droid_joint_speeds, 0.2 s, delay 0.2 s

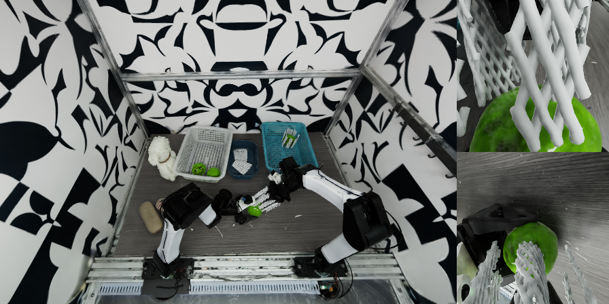R joints 20 91 61 -51 -34 28, 250 -110 100, -7 57 -82, -9 -82 -57, 18. L joints -42 117 34 60 36 15, 234 -56 26, 12 -93 -34, -99 -13 0, 70. Camera -127 63 907, 63 0 -78, -1 -100 0

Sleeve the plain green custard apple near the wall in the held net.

[0.01, 0.01, 0.00, 0.00, 0.00, -0.01, 0.80, 0.00, 0.00, 0.00, 0.00, 0.00, 0.00, 0.36]
